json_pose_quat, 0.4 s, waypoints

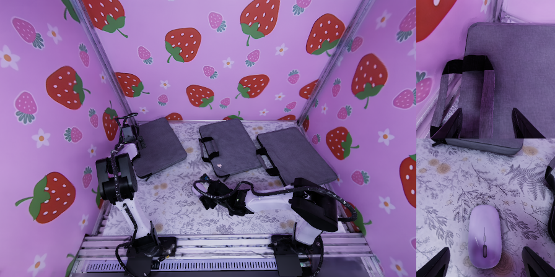R 218 74 72, 53 53 -66, 71 -70 0, 83. L 488 474 102, 62 35 -70, 49 -87 0, 56. Camera -123 63 879, 64 0 -77, -1 -100 -1
{"right": {"position": [0.218, 0.074, 0.072], "rotation": [0.158, -0.840, -0.353, -0.380], "gripper": 0.083}, "left": {"position": [0.488, 0.474, 0.102], "rotation": [0.099, -0.892, -0.230, -0.375], "gripper": 0.056}}

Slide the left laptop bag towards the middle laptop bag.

{"right": {"gripper": 0.085}, "left": {"position": [0.487, 0.477, 0.087], "rotation": [0.097, -0.899, -0.231, -0.360], "gripper": 0.058}}
